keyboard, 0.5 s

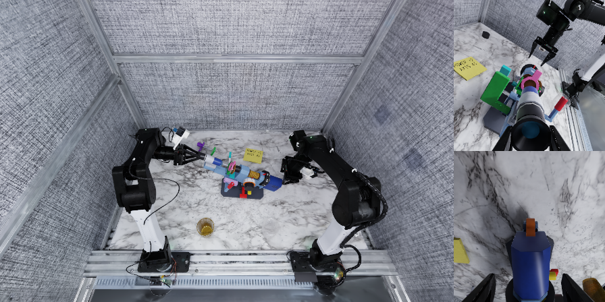R 260 741 451, -25 97 1, -9 -1 -100, 61. L -127 628 487, 98 21 5, 15 -51 -85, 34. Camera 878, 0 78 63, 100 0 0

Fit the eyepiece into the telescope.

L> z14
